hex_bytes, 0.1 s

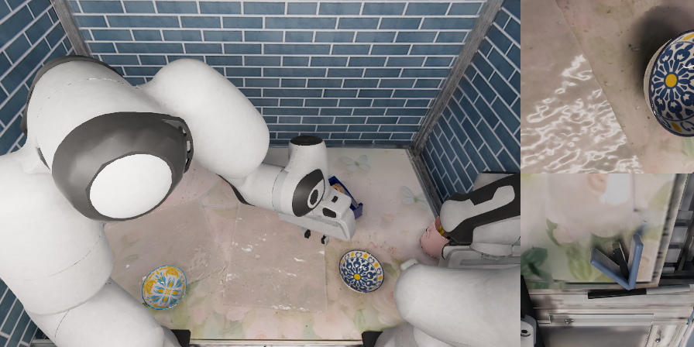R 523 719 261, 2 80 -59, 100 -1 2, 72. L 146 705 394, 17 94 -28, 81 -30 -51, 39. Camera 863, 0 76 66, 100 0 0

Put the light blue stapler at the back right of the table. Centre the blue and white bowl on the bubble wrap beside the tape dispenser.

80080080080080080014581A81D81A8008008007E3
